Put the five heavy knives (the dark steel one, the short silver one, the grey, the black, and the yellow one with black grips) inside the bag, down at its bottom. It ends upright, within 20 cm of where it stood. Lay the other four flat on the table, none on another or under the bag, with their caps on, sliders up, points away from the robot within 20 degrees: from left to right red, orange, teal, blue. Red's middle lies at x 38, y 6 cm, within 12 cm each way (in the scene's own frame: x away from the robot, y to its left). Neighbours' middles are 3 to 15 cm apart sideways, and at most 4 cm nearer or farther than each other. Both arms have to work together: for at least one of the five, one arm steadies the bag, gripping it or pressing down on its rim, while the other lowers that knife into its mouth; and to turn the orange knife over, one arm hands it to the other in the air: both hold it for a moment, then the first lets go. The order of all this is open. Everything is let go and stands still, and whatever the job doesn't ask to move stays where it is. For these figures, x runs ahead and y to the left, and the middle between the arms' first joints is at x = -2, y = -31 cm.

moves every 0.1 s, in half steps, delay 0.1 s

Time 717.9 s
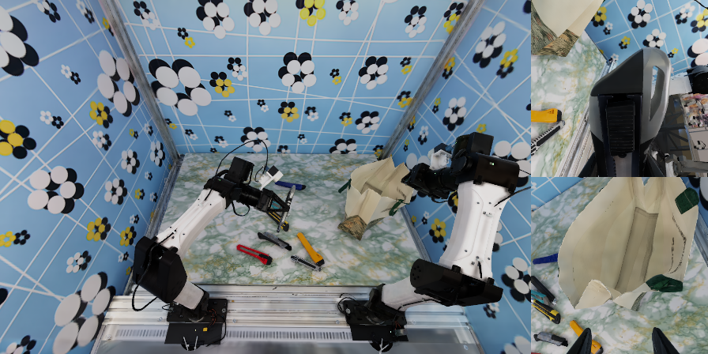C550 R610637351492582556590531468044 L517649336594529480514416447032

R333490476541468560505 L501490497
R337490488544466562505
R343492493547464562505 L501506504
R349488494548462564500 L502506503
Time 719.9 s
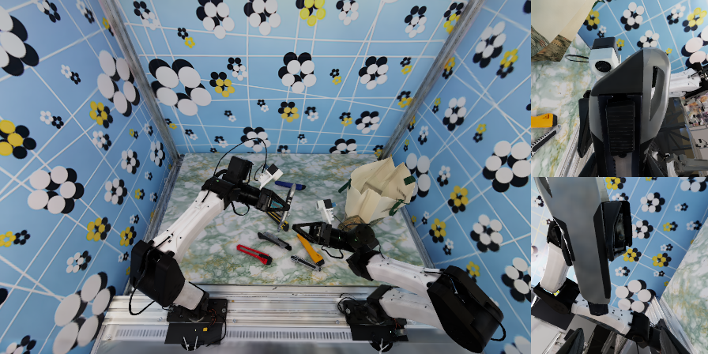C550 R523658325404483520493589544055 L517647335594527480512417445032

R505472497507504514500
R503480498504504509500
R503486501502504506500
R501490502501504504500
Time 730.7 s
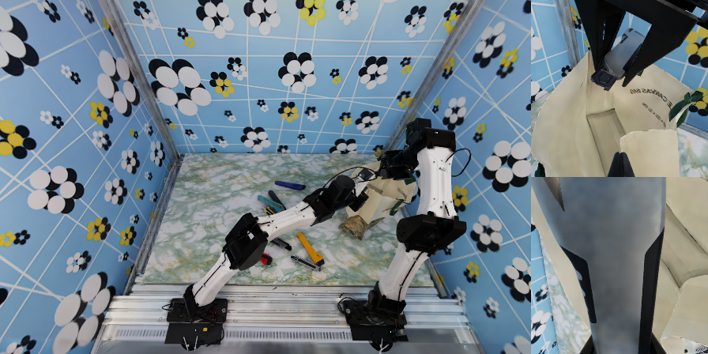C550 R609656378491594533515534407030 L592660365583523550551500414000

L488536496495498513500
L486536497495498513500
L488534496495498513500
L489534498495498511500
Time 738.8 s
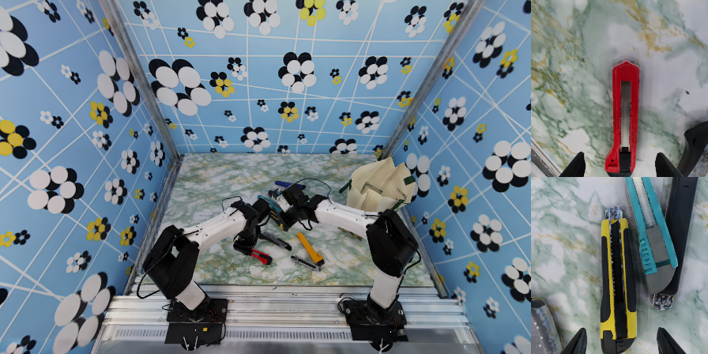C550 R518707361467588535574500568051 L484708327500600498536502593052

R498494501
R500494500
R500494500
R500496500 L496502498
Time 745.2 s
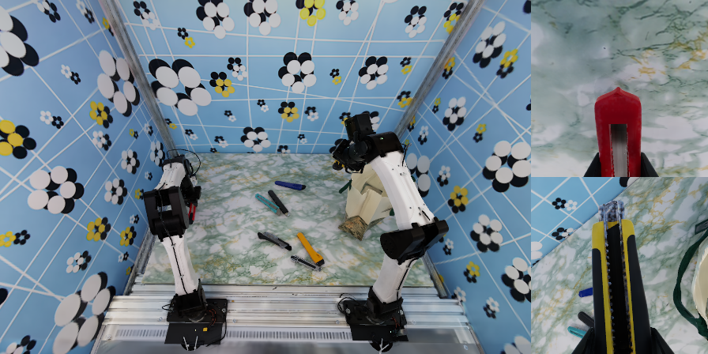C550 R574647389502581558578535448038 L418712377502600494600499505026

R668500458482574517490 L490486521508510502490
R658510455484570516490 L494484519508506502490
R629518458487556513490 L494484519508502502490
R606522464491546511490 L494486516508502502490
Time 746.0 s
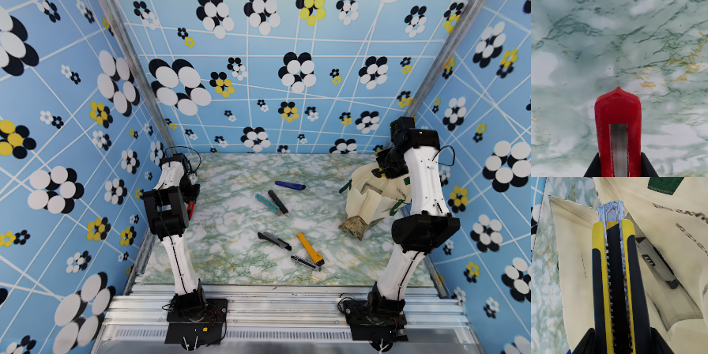C550 R614657382520592533531526409038 L416711380500600499600500499026

R507482495507504503490 L499504496
R505480494506502501490 L501504494
R505476494507502500490 L502502496
R505476494507502500490 L502502496
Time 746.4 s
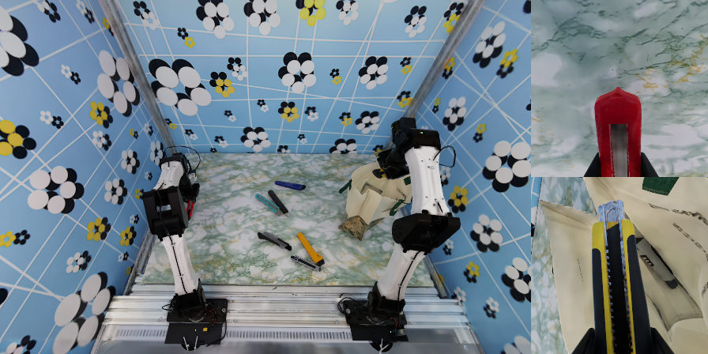C550 R614658381519593532529526408038 L416710380500600499600500499026

R507478495507502500490 L502502496
R505478494507502500490 L502502496
R502478496507500500490
R499478496506500498490
R498478497506500498490
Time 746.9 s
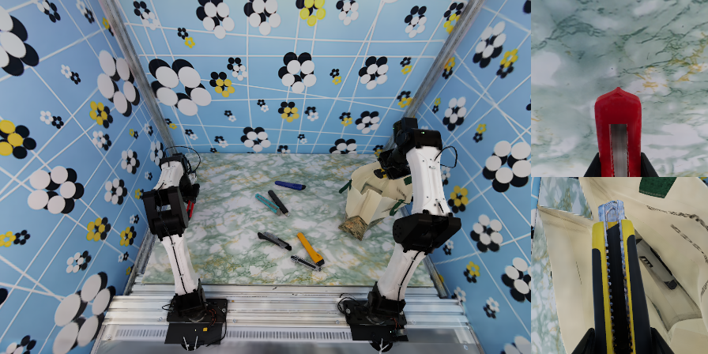C550 R615658381519593532528526408038 L416711380501600499600499499026

R498480497
R499488496
R499496498
hold
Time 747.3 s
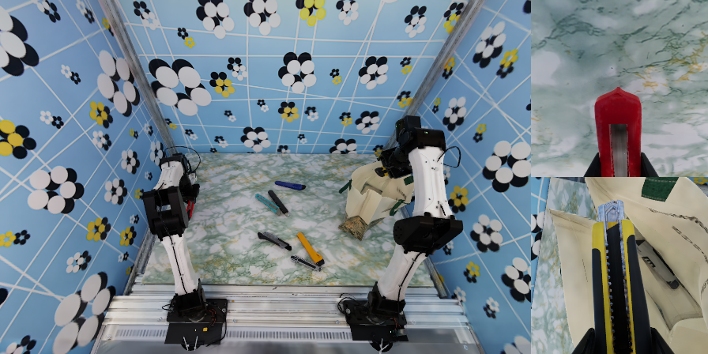C550 R615655381519592535528529409038 L416711380501600499600499499026

R501506502
R501506502
R501506502
R502506503
R502506503
R502506503
R502506503
R502506503
R502506503
R502506503
R501506502
R501528504493500505490 L498518501
R502550506488500508490 L497536499
R500592510479500515490 L497552502
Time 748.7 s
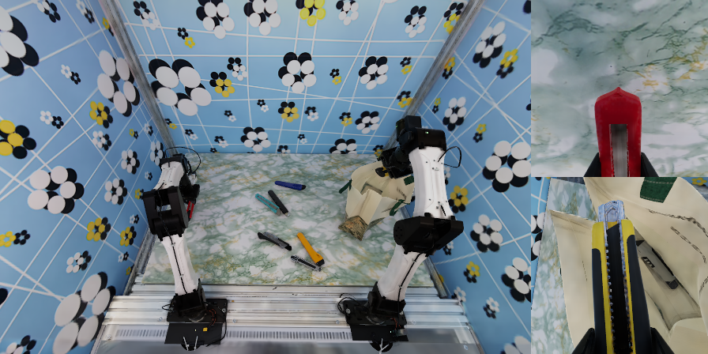C550 R615655380520592534528528408038 L416712379501600497600499499026

R497626514473498521490 L494560509
R490644514474494525490 L491550516507500503490
R479648512479488529490 L491540518508500502490
R466636504489480530490 L492520520508500502490
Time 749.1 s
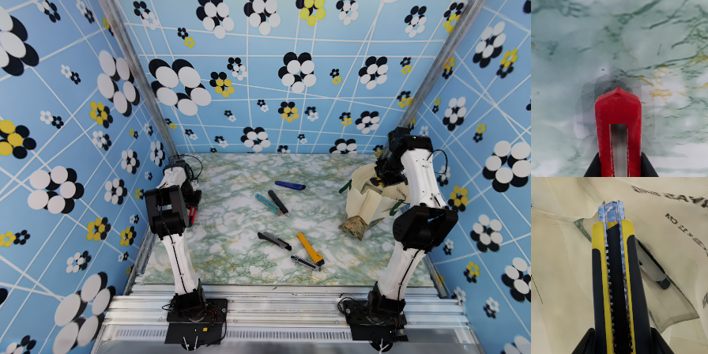C550 R616674380513597519526515405038 L416720378501600495600499499026

R460624498496474529490 L492508517508500502490
R460596498505466528490 L493506514506500501490
R466562504514462527490 L494506509
R473524511520464523490 L494506509503500501518
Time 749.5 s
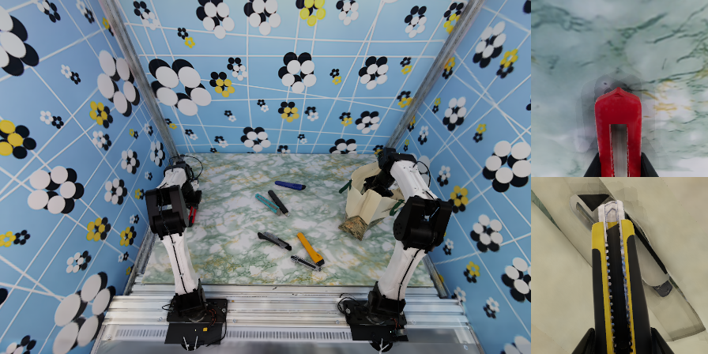C550 R611698377498600509534509406038 L416721379501600498600499499026

R476504511521468520490 L493506507503500501518
R474490508517474518490 L495504506503500501513
R473490504512482514490 L495502506
R473490499508488512514 L495478503
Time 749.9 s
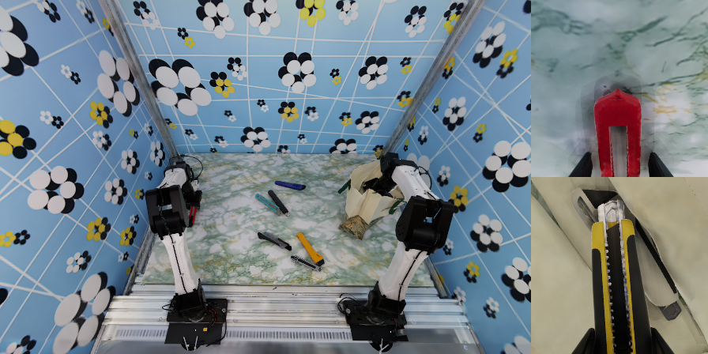C550 R611701379493599514543516411038 L416722379501600498600499499042

R477490494505490511513 L496454501
R478488493505492511509 L495418503
R480488492504492509500 L497390502
R491474494501506502500 L499390498
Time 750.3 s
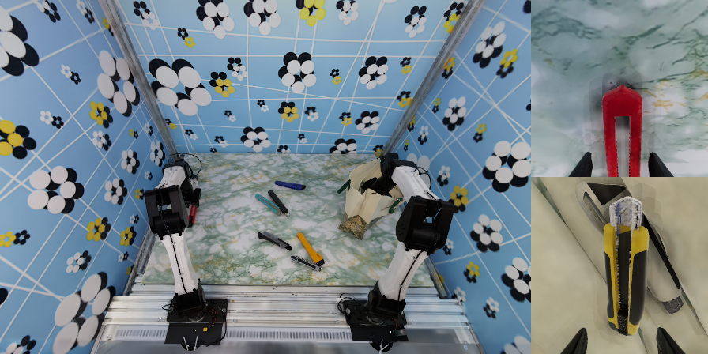C550 R610701379490598516545519413050 L415717380501600499600499500042

R503462501498520494500 L502402489
R520420508499534484500 L503430483
R534380518500544476500 L503448483
R538348510506540469500 L502458489
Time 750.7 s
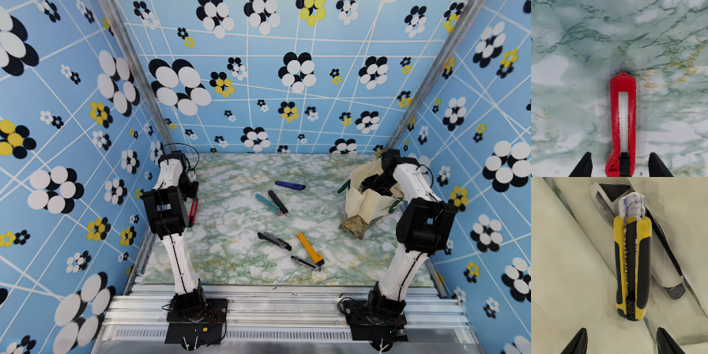C550 R610693381492598520540521411050 L415708381501600498600499500042

R536344492506536467500 L501462494
R507366464505514468500 L499462498
R481374450504494466500 L500462500507502503500
R442392440502466464500 L498464501507500503500
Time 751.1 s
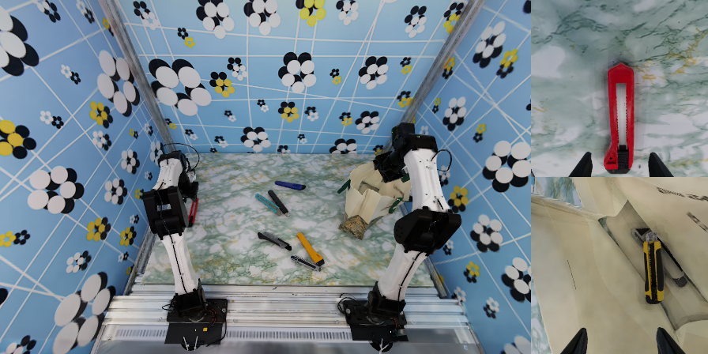C550 R612664384509594534534529410050 L415707380501600496600499499042

R420388439509446463500 L498470501507500503500
R401408437507432461500 L499480503
R396426440506426459500 L500492500
R392460448500422461500
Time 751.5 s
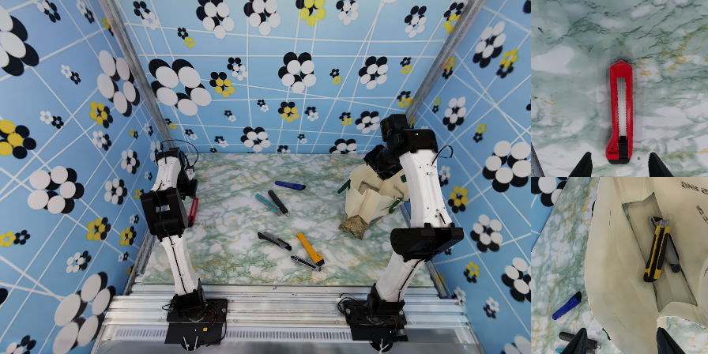C550 R595647376511590543562527427050 L415703380501600499600499499042

R392490455495420460500 L500506500
R391524458487422460500 L500506500
R388544460483422461500 L500504500
R386564461481422462500 L500504500
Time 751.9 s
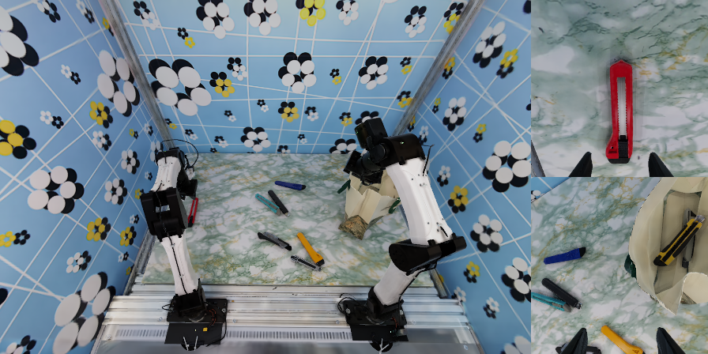C550 R574645367505589546591515462050 L415703380501600499600499499042

R388574463481422465500 L500504500
R387590466480422467505 L500504500
R385596470483422471505 L500504500
R382614472480422475500 L500504500
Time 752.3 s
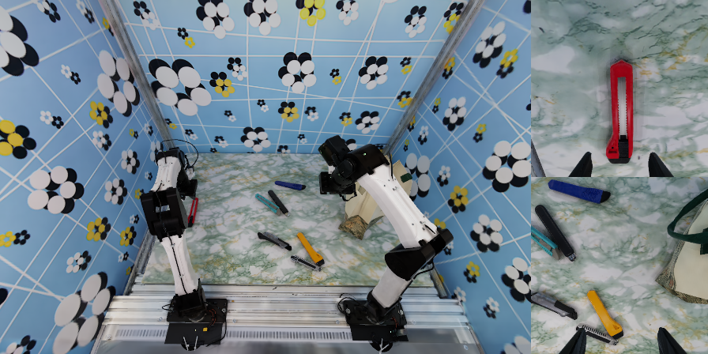C550 R554657357501594535600497505053 L415703380500600499600500499042

R377628472477424477500 L500504500
R374640472472424480500 L500504500
R375646469472424483500 L500504500
R379646464471426486500 L500504500
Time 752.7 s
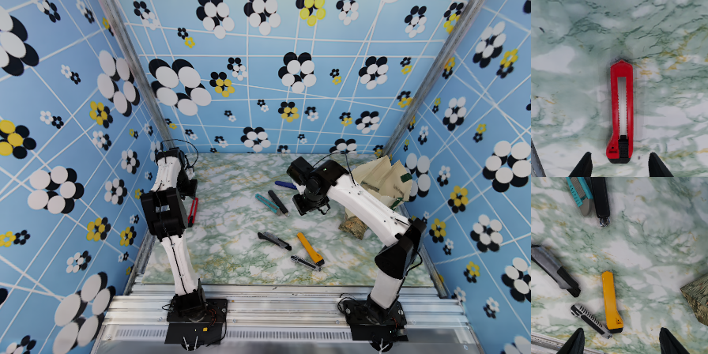C550 R535675350500598522588489546054 L415703380500600499600500499042

R385644460472428490500 L500504500
R398632461474434494500 L500504500
R412620463475442495500 L500504500
R435596472478454496500 L500504500
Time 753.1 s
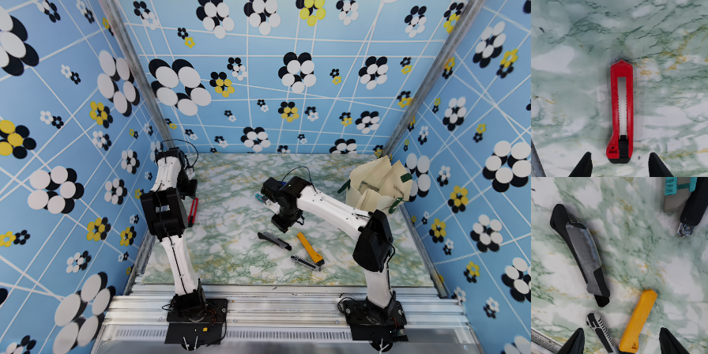C550 R518695343500600508565493575054 L415703380500600499600500499042

R449578479483466497500 L500504500
R468546488490478500500 L500504500
R479524497496488501500 L502504499
R488514501497494499500 L502504499
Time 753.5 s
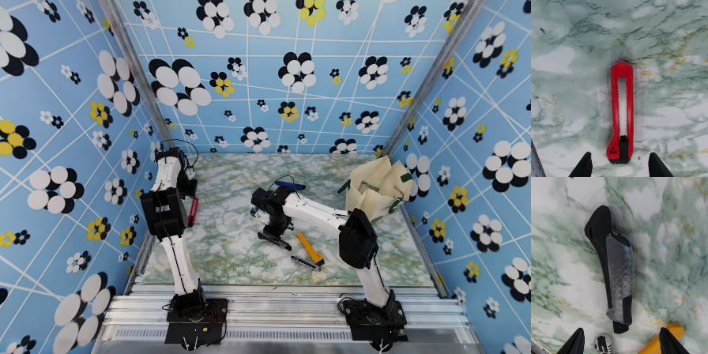C550 R511705340500600501551499586054 L415703380500600500600500499042

R491512501
R493514500
R493514500
R498516497495500496500
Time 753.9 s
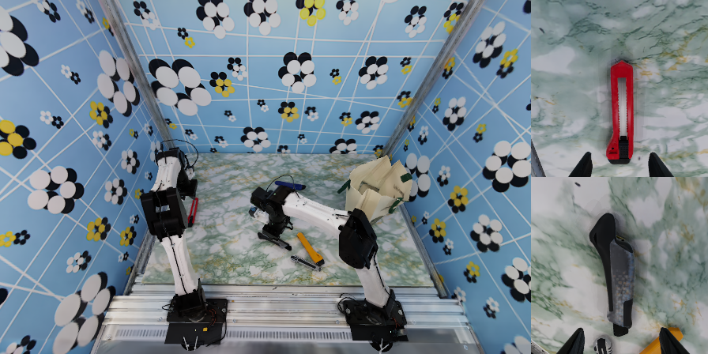C550 R510705340499600502550499587054 L415703380500600500600500499042

R501514494
R504508495
R502500496
hold
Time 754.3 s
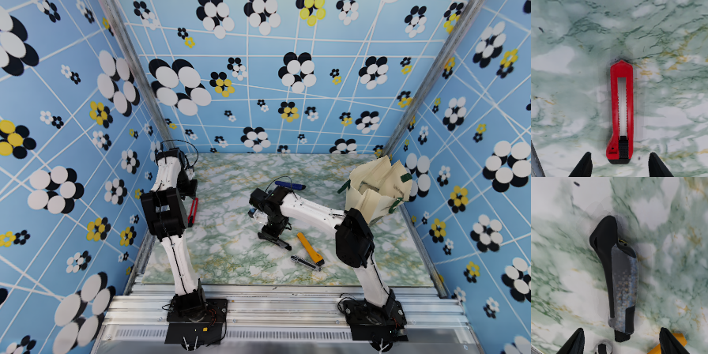C550 R509707340500600500550500587054 L415703380500600499600500499042

hold
hold
hold
hold
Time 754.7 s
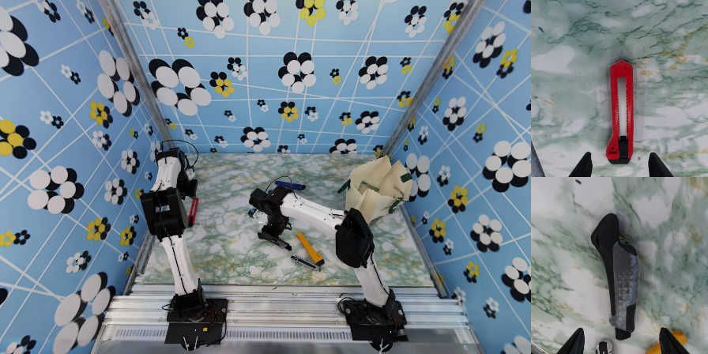C550 R509707340501600499550500587054 L415703380500600499600500499042

hold
R501520502
R504540502
R506564501
R506580501
R501574504
R496566508
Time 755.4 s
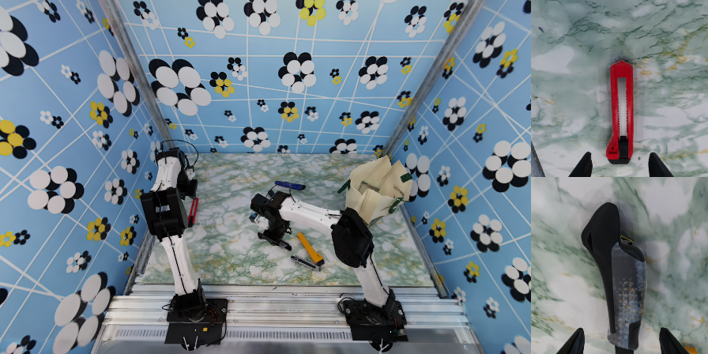C550 R511715338503600498550500587054 L415703380500600499600500499042

R494546509503502505500
R494532509503502505500
R496520508
R499514506
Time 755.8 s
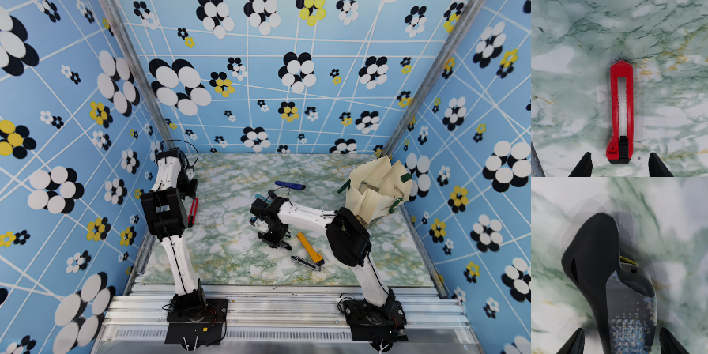C550 R510721339501600499550500587054 L415703380500600499600500499042

R502512503
R506512501
R506512501
R506512501
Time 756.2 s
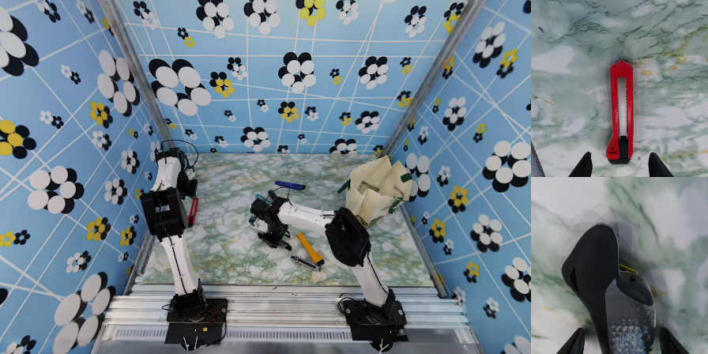C550 R510722339501600499550500587054 L415703380500600499600500499042

R506510501500502500463
R504508499500502500463
R506510498499502498481
R508510497499500498487
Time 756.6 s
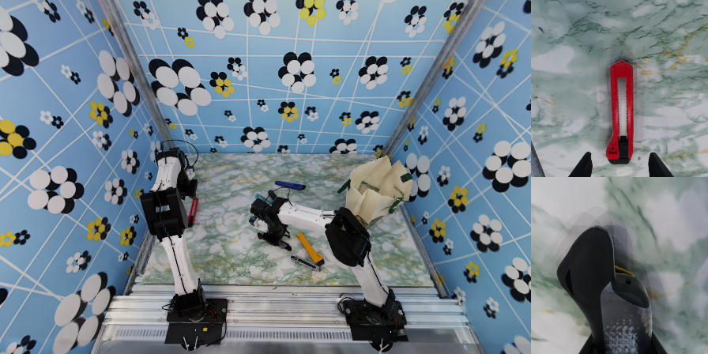C550 R509722340500600500550500587031 L415703380500600499600500499042

R508510497499500498487
R507508495499500498487
R507508495 L522502504499492498500
R508508494 L544502508499484498500
R508508497 L589502517497468499500
R508506497 L629502523496456498500
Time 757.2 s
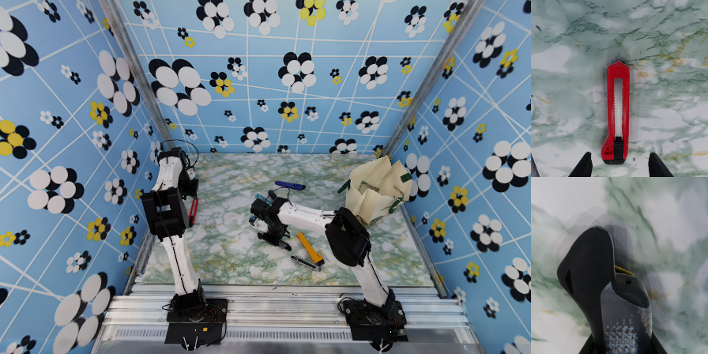C550 R509722340500600500550500587031 L418703381500600499600500504042

R508478497 L659502525498442497500
R508450497499502498490 L668498526499430498500
R515402504500510500490 L668494526502422496500
R520354511502518503490 L668494526502418496500
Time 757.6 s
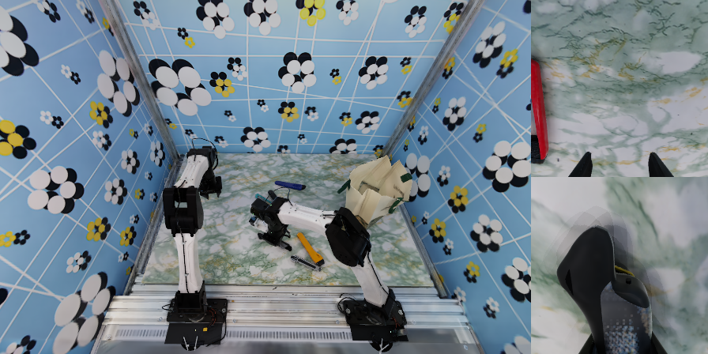C550 R510721339502600499550500587031 L444705385500600498597500524042

R535318530508540512490 L665496518504416495500
R557298541511558517490 L667498514503414493500
R581298549514576520490 L658500508504418492500
R593310551515584521490 L648498508506420491500
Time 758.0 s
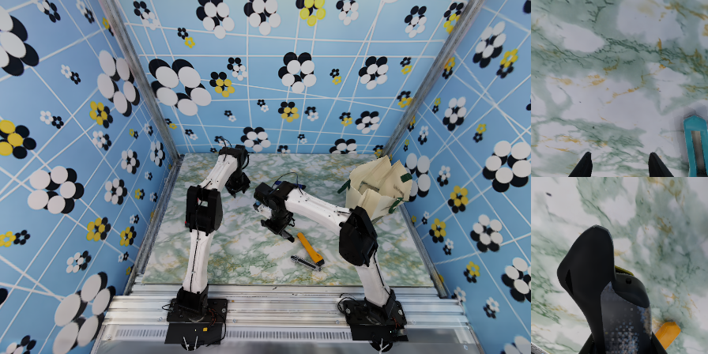C550 R513700345497600502565501576031 L473706389502600501583497555042

R598334547511588524490 L620498503504430492500
R598350545510588525490 L597498504504438492500
R598360545511588527490 L562496502504452495500
R600362543513588530490 L538496499502464496500
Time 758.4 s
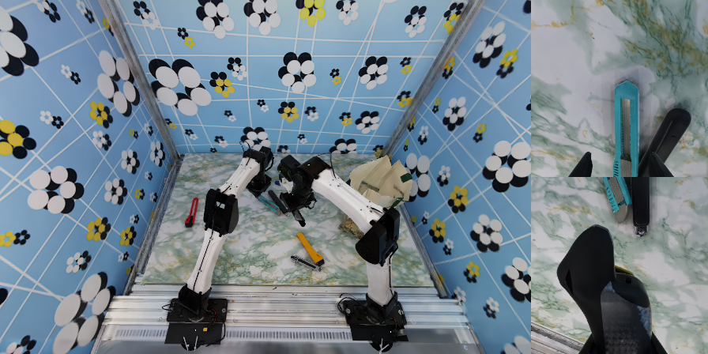C550 R528679355490599510591505541031 L495707390506600506564491576042

R601366542514588531490 L514494500502476499500
R604368543516588535490 L503492505502486499500
R609374542518588536490 L500492507503492501500
R611380538518588536490 L499494506
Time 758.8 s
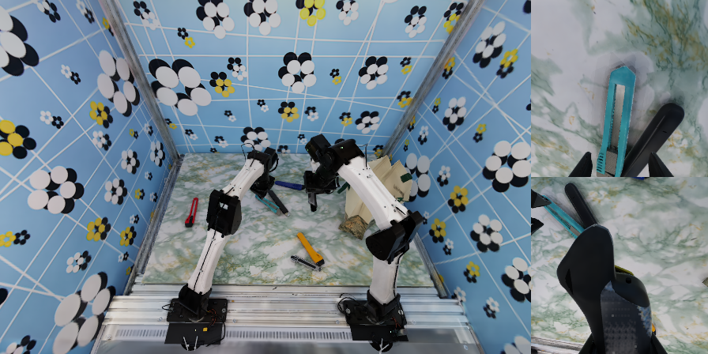C550 R544664365484597520599517498031 L498707389506600507555491583042

R616390535518586536490 L499494503
R617394534519586535490 L497494502
R624408529517586532490 L497494502
R628414529517586532490 L497496502
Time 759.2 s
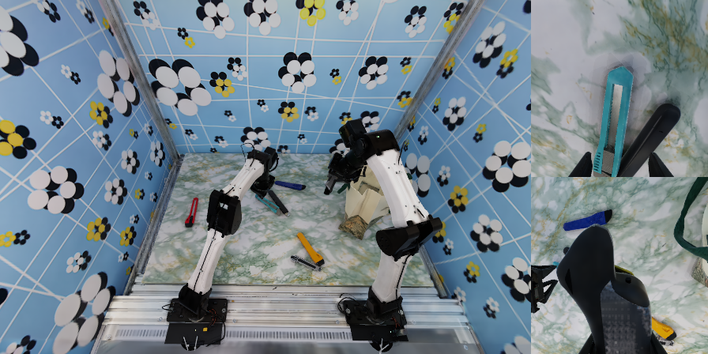C550 R563654373482593531584531456031 L498707390506600508553490584042

R638434525514586527490
R644452523510588525490
R647482521504586519490 L498502497
R647508524497582514490 L498502497
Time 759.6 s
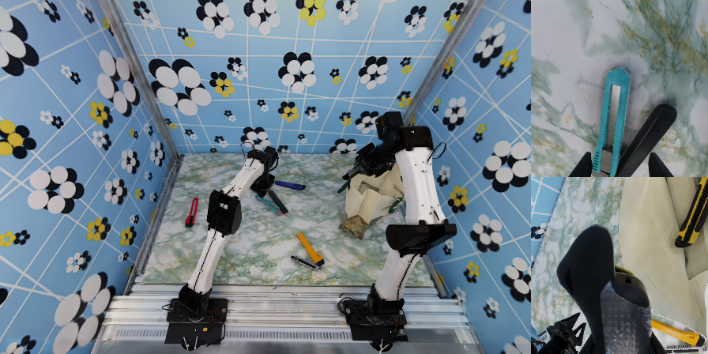C550 R587648378488591540552540424031 L498706390506599509553490584042

R631528525494570509490
R616540525493560505490
R590528519497546499490
R572514514502538496490
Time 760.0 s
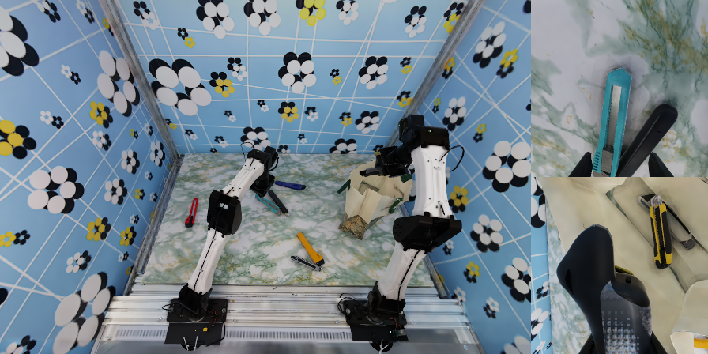C550 R607655381496593535519535408031 L498706390505599509553490584042

R545498513505524494490
R530490511507514493490
R518486509507508493490
R517482508510506493490
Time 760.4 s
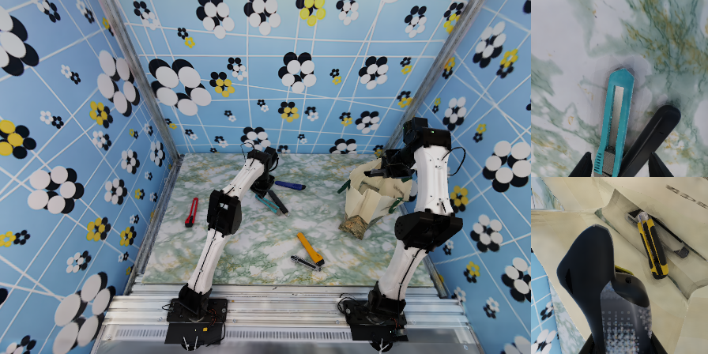C550 R612658381499594533509533406031 L498707390505600508553491584042

R517480508510506493490
R517480508509506492490 L501496502
R515480504507504493490 L501496502
R511480502508504494490 L501496502
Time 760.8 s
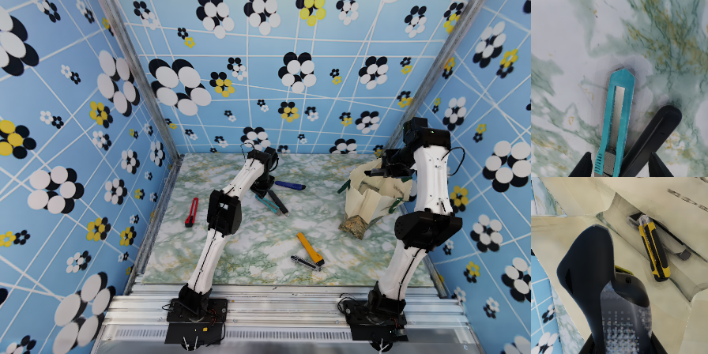C550 R613658382500594534508534406031 L497707389505600508553491584042

R507484503507502495490 L501496502
R503490501
R499490496
R497492495
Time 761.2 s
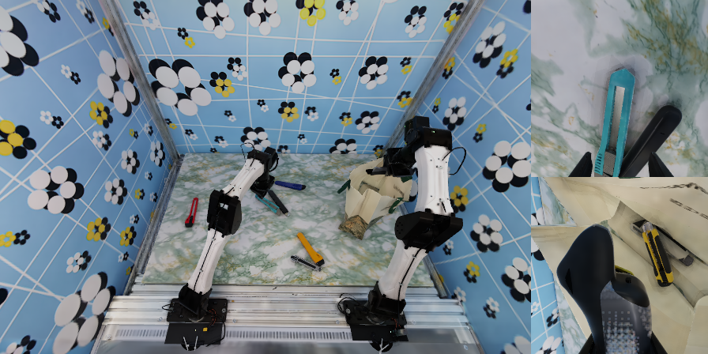C550 R615657383503593536507536407031 L497707389505600508553491584042

R497492495
R497492495
R497494495
R498498497
hold
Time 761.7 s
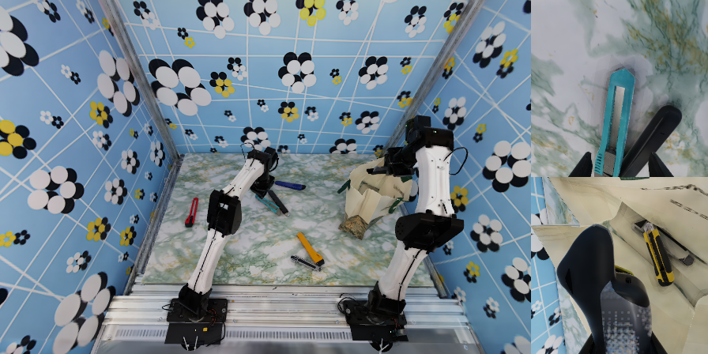C550 R615656383503593537507537407031 L497707389505600508553491584042

R498506501
R498506501
R498504501
R498504501
R498504501
R498504501
R501504502
hold
R499528503491496501490 L501516502497506502500
R496552505484490498490 L499536503492512506500
R493596505471482496490 L497564499487518509500
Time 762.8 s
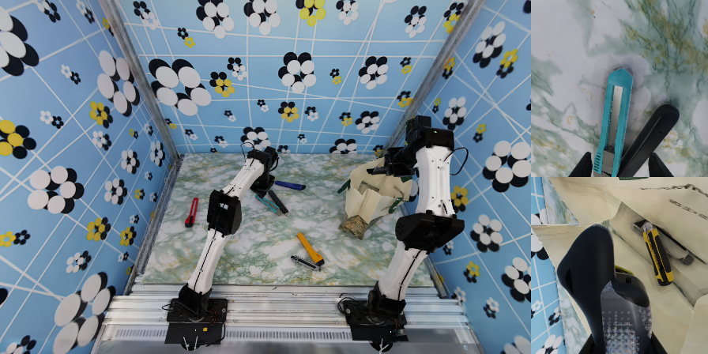C550 R614657382503593536507536407031 L498706390506599509554489584042

R495630506461474493490 L492596491477522513500
R491654504456464492490 L489604483476520514500
R486662497454458493490 L492590484481516511500
R482654481459448494490 L492562484487510509500
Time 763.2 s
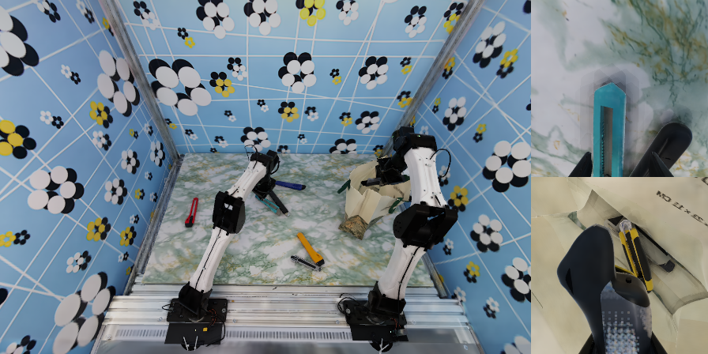C550 R613675381501598518518517403031 L498716391503600503561496579042

R481644469463442496490 L494544487492506506500
R487616467473442499490 L493538490493504505500
R493590476479442502490 L493534490493504505500
R499570484485446503490 L494522495495504503500
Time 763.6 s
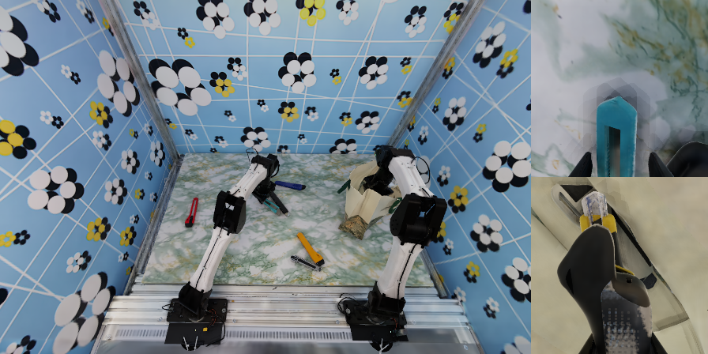C550 R610696376499600499541500409031 L498720390501600500563499578042

R502562484488448503490 L495518493
R502556482486456505490 L495518493
R503550479486462505490 L495518493
R502536484488472503490 L495518493
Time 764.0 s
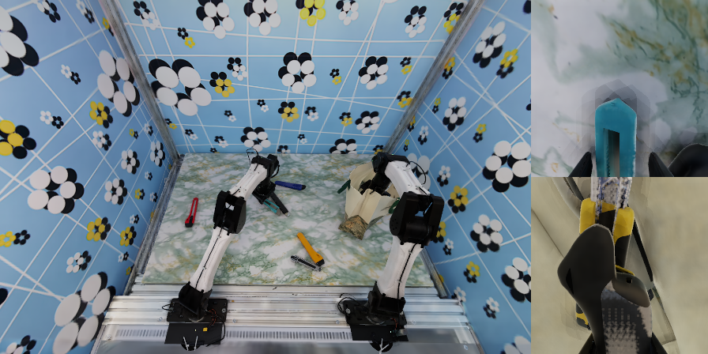C550 R610703374499600496561498421031 L498720390502600501563499577042

R500526486489482502490 L495518493
R501522487489490502490 L495518493
R501522487489494502490 L495516493
R501520487489496502490 L497512495
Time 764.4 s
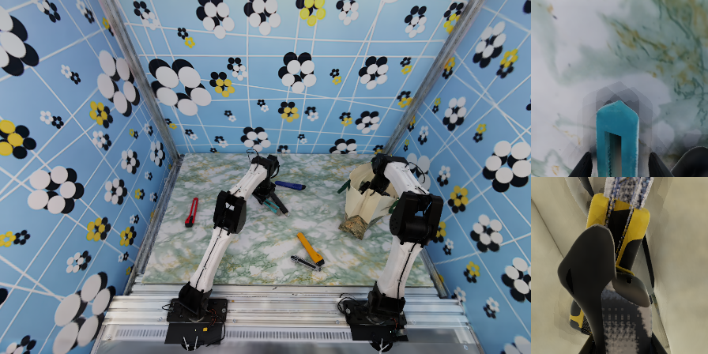C550 R610705374499600496567497426031 L498721390501600500564500577042

R501520487489496502490 L499506498
R500520486489498502490 L499506498
R499520488489498502490 L499506498
R499518488491500501490 L499506498
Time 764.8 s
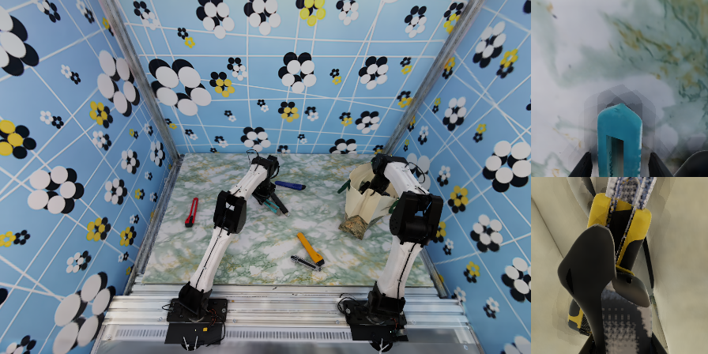C550 R610705374499600495568497427031 L498722390501600499564500577042

R499518488492500503490 L499506498
R498518489492500503490 L499506498
R498518489492502503490 L497506499
R498518489492502503514 L497506499
